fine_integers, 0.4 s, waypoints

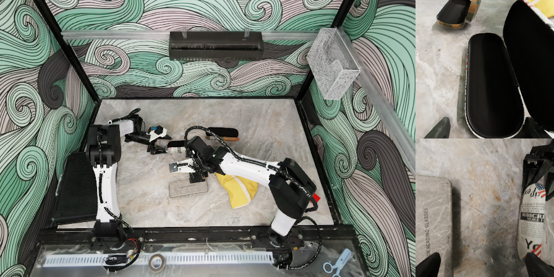R 258 34 104, 30 47 -83, 91 14 40, 86. L 429 150 12, -3 -89 -45, -100 3 0, 70. Camera -162 -30 933, 56 -1 -83, -2 -100 1
25843,3419,10355,-18218,-23259,-8878,8604,42863,15048,1215,15160,-15705,9310,7045

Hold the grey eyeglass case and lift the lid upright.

20413,-199,5328,-18189,-21581,-3372,8908,39119,19806,6471,15827,-15005,9690,8085
